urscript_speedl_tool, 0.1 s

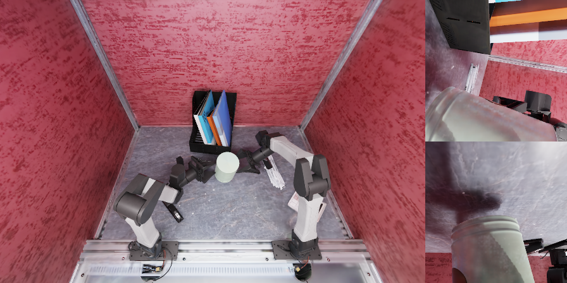R 122 741 453, -70 70 -17, 22 -1 -98, 73. L 9 742 433, 74 14 66, 1 -98 19, 70. Camera 880, 0 77 63, 100 -1 0

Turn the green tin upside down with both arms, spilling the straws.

speedl(in_tool([0.022, -0.067, 0.083, -0.22, -0.18, 0.23]), a=5) # right
rq_move(7) # right
speedl(in_tool([0.087, -0.042, -0.014, 0.19, 0.26, -0.23]), a=5) # left
rq_move(10) # left
